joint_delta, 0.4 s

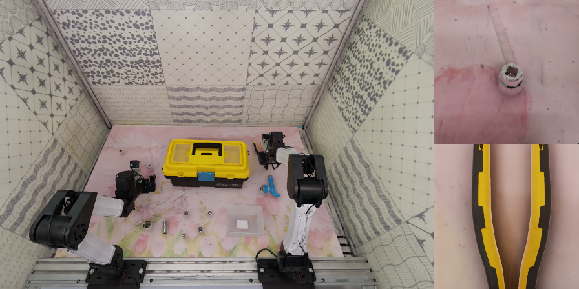R joints -1 118 75 -16 -5 -8, 489 -299 21, 52 8 -85, 14 -99 -1, 29. L joints -5 90 21 37 -4 -3, 367 282 44, 85 -1 -53, 1 -100 3, 92. Camera -140 -52 873, 65 -1 -76, 0 -100 0

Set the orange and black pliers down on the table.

R493500490526501497471
